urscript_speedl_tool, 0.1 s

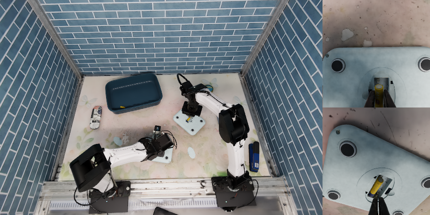R 159 926 495, 0 100 0, 94 0 -34, 0. L -40 940 311, 6 90 43, 99 1 -16, 9. Camera 980, -1 86 51, 100 1 0

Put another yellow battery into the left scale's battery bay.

speedl(in_tool([0.002, 0.000, 0.028, 0.00, 0.00, 0.00]), a=5) # right
rq_move(255) # right
speedl(in_tool([-0.002, 0.001, 0.004, 0.00, 0.00, 0.00]), a=5) # left
rq_move(250) # left
